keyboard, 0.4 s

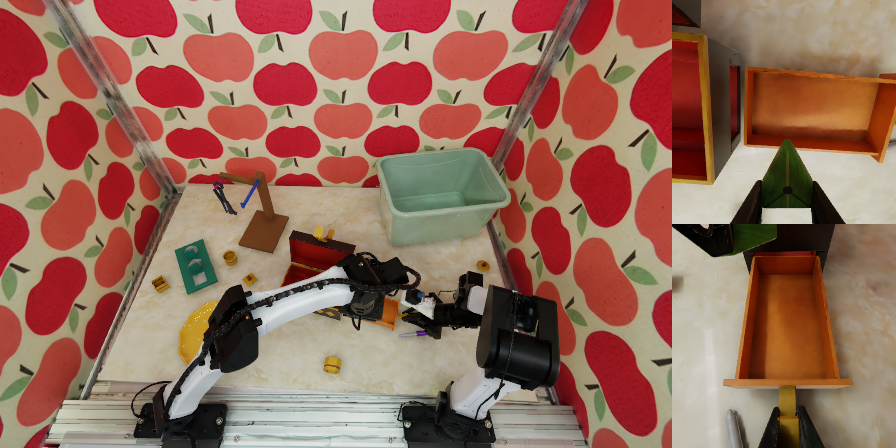R 181 854 332, -75 63 21, 29 2 96, 14. L 55 796 325, 4 99 17, 98 -1 -20, 33. Camera 885, -1 79 61, 100 1 0

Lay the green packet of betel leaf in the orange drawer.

R> x14 L> d13 f11 w21 i1 e2 l1 x33
